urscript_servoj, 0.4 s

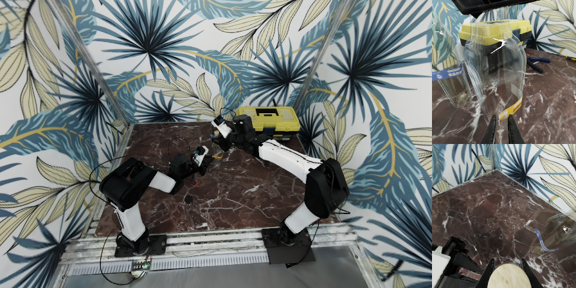R joints 29 91 69 -9 -18 -11, 387 -24 231, 54 68 -50, 78 -63 -1, 27. L joints -34 106 35 62 20 4, 349 1 125, 57 -80 -17, -82 -58 0, 13. Camera -118 2 813, 63 -3 -78, -5 -100 0
servoj([0.5127, 1.5927, 1.2026, -0.1604, -0.3130, -0.1937]) # right
rq_move(183) # right
servoj([-0.5907, 1.8522, 0.6086, 1.0752, 0.3560, 0.0690]) # left
rq_move(221) # left

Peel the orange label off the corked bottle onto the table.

servoj([0.5159, 1.5964, 1.1986, -0.1594, -0.2941, -0.1923]) # right
rq_move(255) # right
servoj([-0.5943, 1.8522, 0.6079, 1.0694, 0.3535, 0.0754]) # left
rq_move(255) # left
